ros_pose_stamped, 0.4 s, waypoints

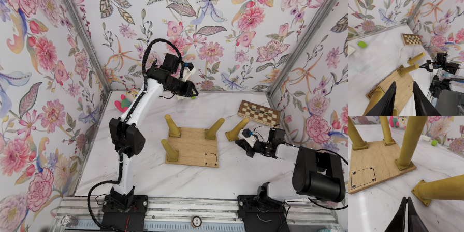R 283 -251 65, 52 68 -52, 82 -56 9, 5. L 418 -8 299, 24 -73 -64, -63 -62 47, 34. Camera -148 75 858, 61 1 -79, 0 -100 -1
right_pose: {position: {x: 0.2828, y: -0.2509, z: 0.0653}, orientation: {x: -0.759, y: -0.427, z: -0.453, w: 0.193}}
right_gripper: {position: 0.0048}
left_pose: {position: {x: 0.4182, y: -0.0080, z: 0.2993}, orientation: {x: 0.865, y: -0.268, z: 0.243, w: 0.346}}
left_gripper: {position: 0.0343}

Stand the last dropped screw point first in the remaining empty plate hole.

right_pose: {position: {x: 0.3091, y: -0.2831, z: 0.0635}, orientation: {x: -0.736, y: -0.380, z: -0.520, w: 0.209}}
right_gripper: {position: 0.0006}
left_pose: {position: {x: 0.4182, y: -0.0078, z: 0.2995}, orientation: {x: 0.866, y: -0.268, z: 0.244, w: 0.345}}
left_gripper: {position: 0.0336}
